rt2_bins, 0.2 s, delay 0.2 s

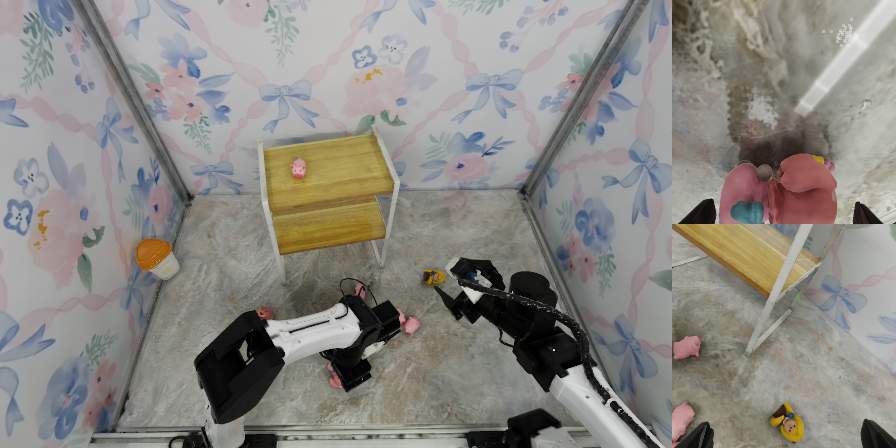R 301 -181 222, 80 47 -38, 60 -70 38, 79. L 159 63 40, -9 14 -99, -86 -51 0, 75. Camera -79 63 907, 61 1 -79, -1 -100 -2

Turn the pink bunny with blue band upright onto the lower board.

0 128 128 128 128 128 128 36 127 129 126 128 128 128 45
